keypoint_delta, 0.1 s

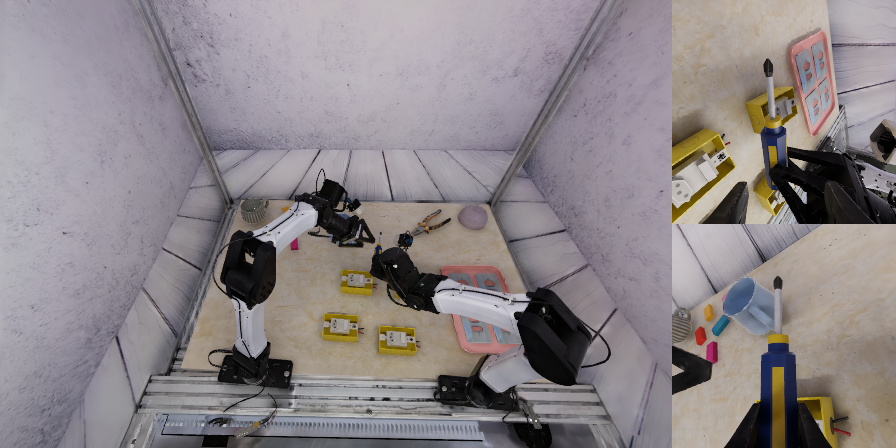R 129 738 491, -25 54 81, 84 53 -9, 22. L 88 693 527, 79 61 -9, 57 -78 -28, 49. Camera 890, 0 76 65, 100 0 0

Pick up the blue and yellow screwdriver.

R504489499512495505485481509 L503494502504491502502499507
